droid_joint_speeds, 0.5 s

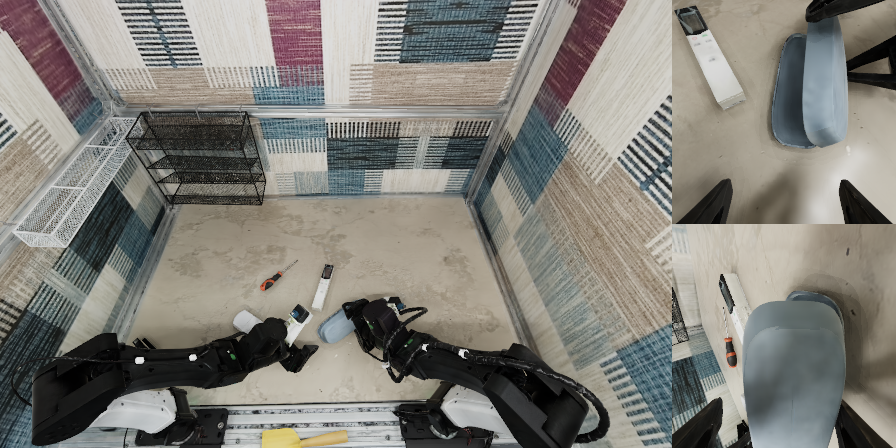R joints 43 69 17 14 4 93, 238 -104 59, 61 47 -63, -51 -38 -78, 77. L joints -60 78 23 13 -7 -13, 185 26 54, 46 -58 -67, -72 -69 10, 76. Camera -114 -61 890, 64 0 -77, -2 -100 -1

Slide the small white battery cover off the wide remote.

[0.30, -0.66, 0.15, -0.79, 0.14, -0.30, 0.16, 0.14, -0.07, 0.28, -0.67, -0.06, -0.54, 0.29]
